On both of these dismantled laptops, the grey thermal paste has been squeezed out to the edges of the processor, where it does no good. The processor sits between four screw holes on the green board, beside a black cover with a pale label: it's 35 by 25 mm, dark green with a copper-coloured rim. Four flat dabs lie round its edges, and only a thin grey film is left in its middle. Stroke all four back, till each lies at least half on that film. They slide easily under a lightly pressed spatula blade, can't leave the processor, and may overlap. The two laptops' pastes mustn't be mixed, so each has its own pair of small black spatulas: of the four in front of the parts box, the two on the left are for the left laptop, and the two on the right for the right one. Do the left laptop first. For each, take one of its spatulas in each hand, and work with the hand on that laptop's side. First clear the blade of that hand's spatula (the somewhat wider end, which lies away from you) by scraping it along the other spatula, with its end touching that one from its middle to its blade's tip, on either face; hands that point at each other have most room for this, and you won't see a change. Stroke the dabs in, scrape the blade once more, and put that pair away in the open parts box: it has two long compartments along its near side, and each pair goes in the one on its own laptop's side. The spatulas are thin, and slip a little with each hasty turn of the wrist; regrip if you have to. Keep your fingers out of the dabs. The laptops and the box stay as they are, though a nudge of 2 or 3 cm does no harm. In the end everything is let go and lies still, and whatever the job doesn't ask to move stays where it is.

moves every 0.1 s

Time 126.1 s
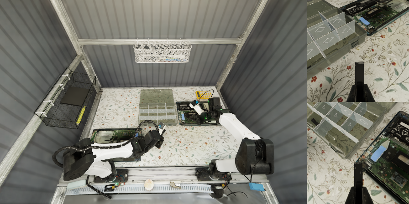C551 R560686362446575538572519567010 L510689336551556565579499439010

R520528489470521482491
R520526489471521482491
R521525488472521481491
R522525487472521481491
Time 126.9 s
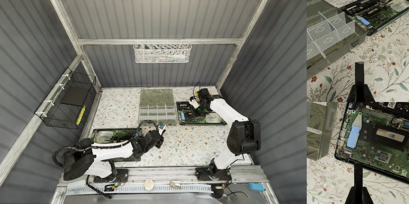C551 R566691368482597518595512530010 L510689336551556565579499439010

R524520482472521479491
R524519481472520479491
R523518479473518480491
R522518477474517481491
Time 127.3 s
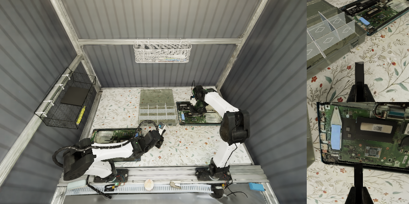C551 R569694371497600504599503513010 L510689336551556565579499439010

R519519474478513484491
R516518473481509487491
R514517473484506489491
R513515476486504490491
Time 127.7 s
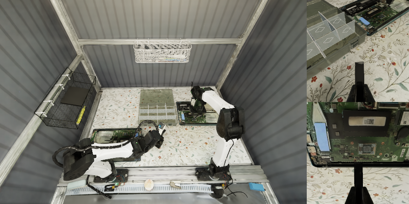C551 R571697370503600497600497504010 L510689336551556565579499439010

R511516478487503491491
R511517478487502492491
R510516478488502493491
R510515478488502493491
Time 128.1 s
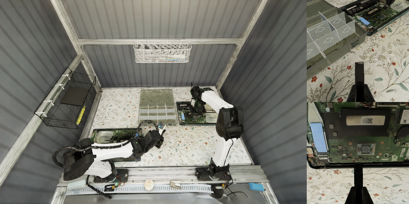C551 R571697370504600496600496503010 L510689336551556565579499439010

R510514477488502493491
R510514477488501493491
R510514477488501493491
R510514477488501493491
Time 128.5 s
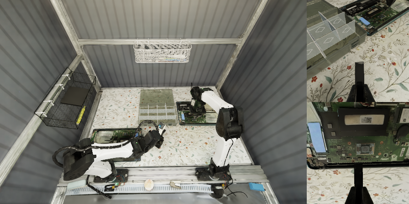C551 R572698370505600495600495503010 L510689336551556565579499439010

R509513479489501494491
R507508483491501496491
R504502489494500497491
R502499494497500499491
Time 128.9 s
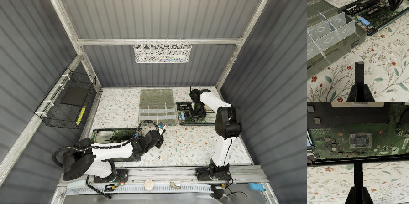C551 R574701365510599486600491503010 L510689336551556565579499439010

R501499497
hold
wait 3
R499501511505500501491
R498501518508501502491
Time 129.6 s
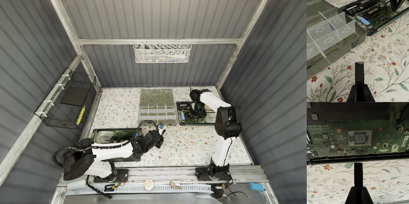C551 R574701365510599486599490503010 L510689336551556565579499439010

R497502522510501502491
R497502524510501502491
R497502523510501502491
R497503521509501502491
